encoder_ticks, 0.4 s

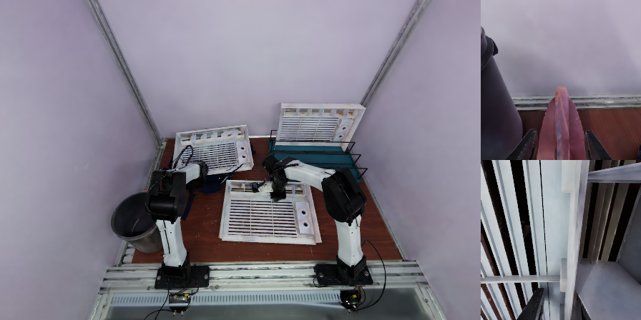R joints 34 119 87 -55 1 -54, 332 -89 25, 2 1 -100, 100 -5 2, 31. L joints -7 115 72 -60 -74 -104, 338 427 118, 4 96 -28, 100 -4 0, 41. Camera -116 77 861, 63 0 -78, -1 -100 -1
2434,3407,3034,1420,2055,1432,31,1970,3360,2868,1362,1209,860,41

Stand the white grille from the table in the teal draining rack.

2439,3390,3032,1420,2074,1446,30,1970,3360,2868,1362,1209,860,42
